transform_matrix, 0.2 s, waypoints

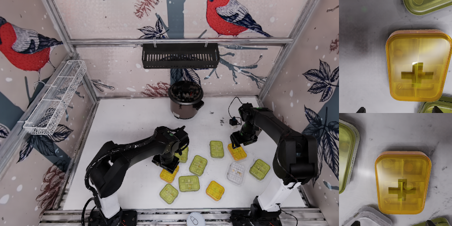R 317 -296 84, -3 1 -100, 30 -95 -2, 59. L 207 84 73, -2 9 -100, -49 -87 -7, 59. Camera -133 59 872, 65 0 -76, 0 -100 -1
right matrix: 0.955 0.297 -0.026 0.317 0.297 -0.955 0.013 -0.296 -0.021 -0.020 -1.000 0.084; gripper: 0.059
left matrix: 0.871 -0.491 -0.020 0.207 -0.488 -0.868 0.090 0.084 -0.062 -0.069 -0.996 0.073; gripper: 0.059

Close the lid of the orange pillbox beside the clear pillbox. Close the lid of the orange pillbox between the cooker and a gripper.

right matrix: 0.956 0.292 -0.007 0.319 0.292 -0.956 0.028 -0.295 0.001 -0.029 -1.000 0.086; gripper: 0.060
left matrix: 0.884 -0.466 0.013 0.210 -0.467 -0.884 0.038 0.072 -0.006 -0.039 -0.999 0.087; gripper: 0.060
